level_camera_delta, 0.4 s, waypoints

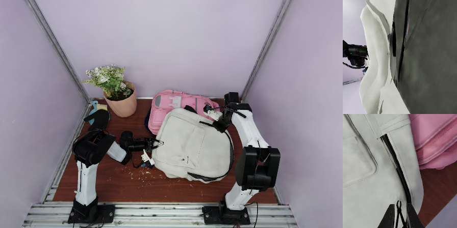R 237 707 505, -11 93 35, 68 -19 71, 14. L -66 781 439, 99 5 10, -8 95 30, 29. Camera 876, -1 77 64, 100 1 0

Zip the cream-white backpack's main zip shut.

R532507466495544507486 L504494501502492500471
